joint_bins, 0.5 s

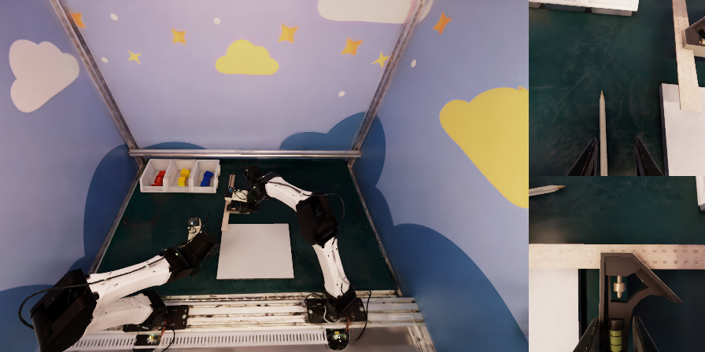R joints 34 127 103 -43 -22 -49, 393 28 69, 7 50 -86, 100 -8 4, 28. L joints -47 65 25 -12 -36 -41, 247 184 73, 76 6 -65, 9 -100 2, 34. Camera -156 -26 891, 67 -5 -74, -4 -100 3

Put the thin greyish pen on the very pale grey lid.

131 128 116 140 129 128 0 135 144 122 150 130 130 89
